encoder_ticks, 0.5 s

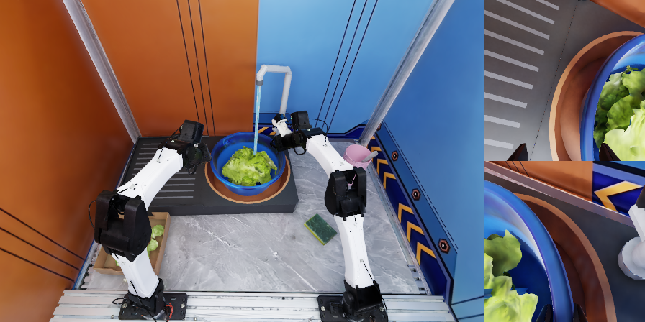R joints 13 142 131 -38 -22 -7, 602 -102 129, 51 51 -69, 54 -82 -20, 15. L joints -16 103 90 -42 -7 -36, 459 199 189, 58 -4 -81, 31 -92 26, 54. Camera -121 31 860, 65 1 -76, 1 -100 0
2199,3664,3543,1612,1797,1968,15,1865,3221,3076,1566,1971,1633,54

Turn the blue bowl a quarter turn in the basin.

2247,3433,3143,1828,2015,2199,9,1865,3221,3076,1566,1971,1633,54
